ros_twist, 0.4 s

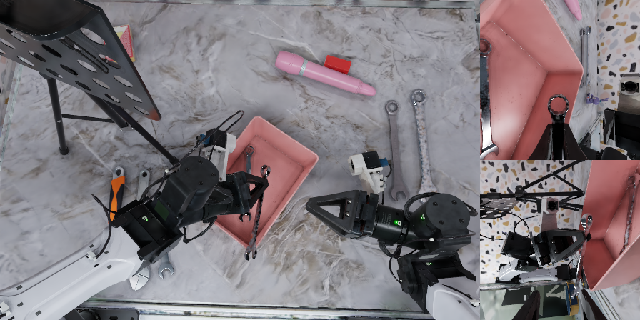R 232 -119 157, 24 97 -9, -4 -8 -100, 38. L 274 -28 110, 36 -75 -55, -3 -60 80, 13. Camera 149 0 755, 26 2 -97, 3 -100 -1

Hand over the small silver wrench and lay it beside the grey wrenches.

right_twist: {linear: {x: -0.008, y: 0.018, z: 0.006}, angular: {x: 0.01, y: -0.01, z: 0.02}}
right_gripper: {position: 0.038}
left_twist: {linear: {x: -0.006, y: -0.009, z: -0.009}, angular: {x: -0.89, y: 0.21, z: 0.38}}
left_gripper: {position: 0.000}
